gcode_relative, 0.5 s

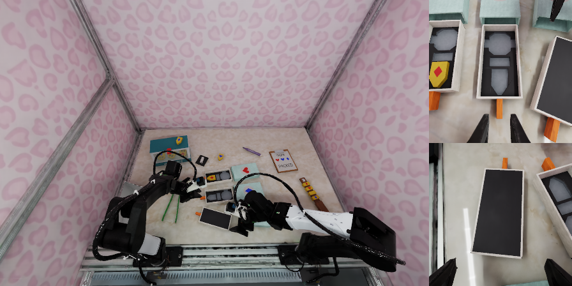R 134 -19 61, 10 66 -74, 98 -20 -4, 91. L 249 141 70, 8 -69 -72, -99 -12 1, 23. Camera -112 66 893, 64 0 -77, -1 -100 0

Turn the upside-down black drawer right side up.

T1 G91 G1 X-8.6 Y10.8 Z-6.3 A-0.1 B-0.1 C-1.4 S92.4
T2 G91 G1 X0.0 Y0.0 Z0.0 A0.0 B0.0 C0.0 S24.3
